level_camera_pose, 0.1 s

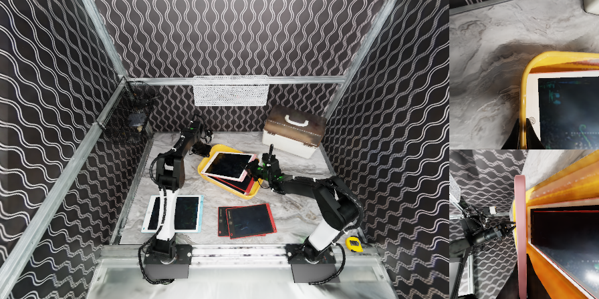R 92 770 517, -66 42 62, 37 90 -22, 5. L -107 830 634, 31 93 17, 85 -20 -49, 9. Camera 897, -1 77 63, 100 1 0
R523692379434542562537590478005 L473708408531593517585480451009

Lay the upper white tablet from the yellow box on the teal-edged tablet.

R524688378430537561533593482000 L473708408532593517585480451000
